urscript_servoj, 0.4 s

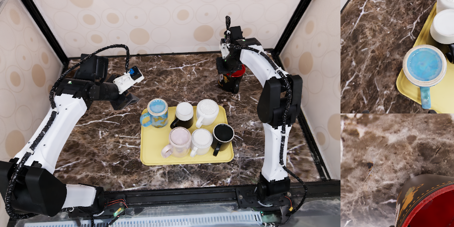R joints 9 128 115 -52 1 3, 531 -229 105, 41 5 -91, 9 -100 -1, 8. L joints -13 80 73 -46 26 46, 336 155 229, 43 -55 -72, -88 -44 -19, 49. Camera -111 33 837, 51 -1 -86, -5 -100 -2
servoj([0.1491, 2.2402, 2.0150, -0.9158, 0.0142, 0.0519]) # right
rq_move(234) # right
servoj([-0.2189, 1.4038, 1.2807, -0.8090, 0.4554, 0.8090]) # left
rq_move(120) # left

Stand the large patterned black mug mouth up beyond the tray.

servoj([0.1396, 2.2604, 2.0215, -0.9205, 0.0068, 0.0639]) # right
rq_move(255) # right
servoj([-0.2236, 1.4527, 1.2736, -0.9964, 0.4509, 0.7839]) # left
rq_move(119) # left
